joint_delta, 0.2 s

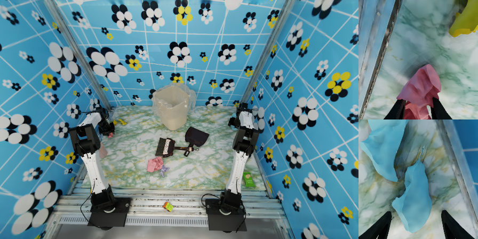R joints -19 149 133 -57 1 6, 533 -492 17, 25 -11 -96, -42 -91 0, 74. L joints 19 137 112 -58 -1 -9, 460 463 20, 10 6 -99, 45 -89 -1, 36. Camera -116 -71 874, 65 2 -76, 2 -100 -1

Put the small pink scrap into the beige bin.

L500483506493501504496
